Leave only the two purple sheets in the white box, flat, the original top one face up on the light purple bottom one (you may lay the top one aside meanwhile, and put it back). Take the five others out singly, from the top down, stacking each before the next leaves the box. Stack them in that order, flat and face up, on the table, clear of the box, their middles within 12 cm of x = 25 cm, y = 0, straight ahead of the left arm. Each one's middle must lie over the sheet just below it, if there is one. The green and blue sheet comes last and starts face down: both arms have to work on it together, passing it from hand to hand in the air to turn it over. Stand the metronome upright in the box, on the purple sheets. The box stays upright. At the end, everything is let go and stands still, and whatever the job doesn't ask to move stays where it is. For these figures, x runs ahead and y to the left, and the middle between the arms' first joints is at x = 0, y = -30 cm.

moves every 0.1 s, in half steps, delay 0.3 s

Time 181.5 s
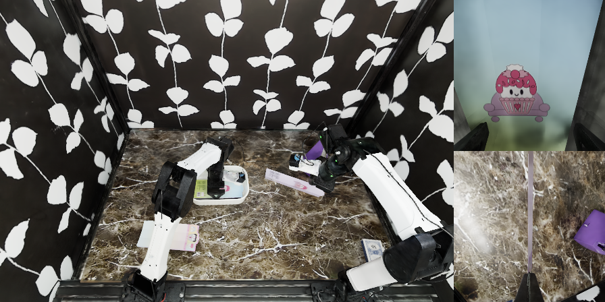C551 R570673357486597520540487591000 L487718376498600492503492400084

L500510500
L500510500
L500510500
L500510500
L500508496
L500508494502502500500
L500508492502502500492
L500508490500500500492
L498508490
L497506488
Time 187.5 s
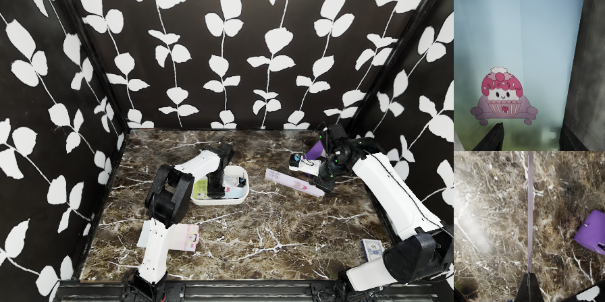C551 R570673357486597520540487591000 L488719373500600501502501400052

L495500486478498503494
L497502484482498501488
L497502484486498499491
L497502484492498498487
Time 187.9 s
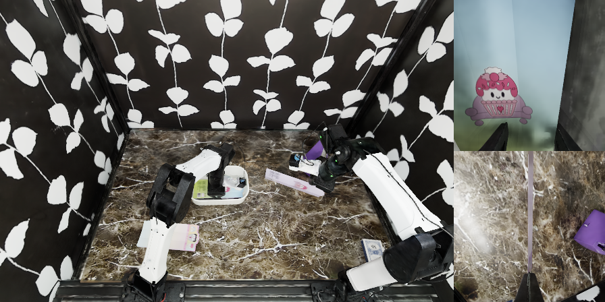C551 R570673357486597520540487591000 L488719372498600495502495400043

L497500486494498498491
L497498488498500498485
L497496488504500500488
L498492492510500500485
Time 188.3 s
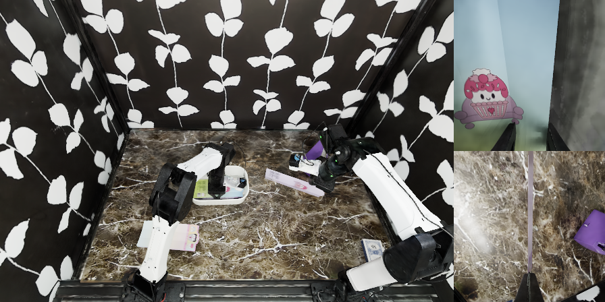C551 R570673357486597520540487591000 L488719371498600490502491400027

L496490496516500501490
L494486500520500503485
L494484502522500505490
L492480504520500505493
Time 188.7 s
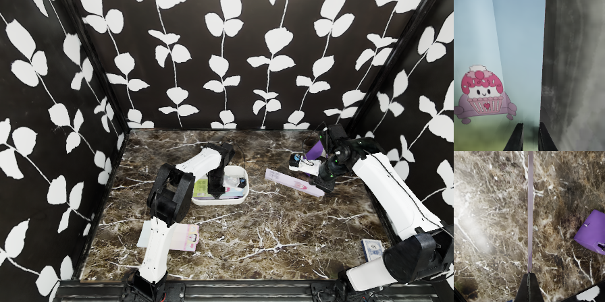C551 R570673357486597520540487591000 L488717369500600493503493400011

L494478506518500505500
L492456510516500505500
L493436514516500505500
L493422514520500503497
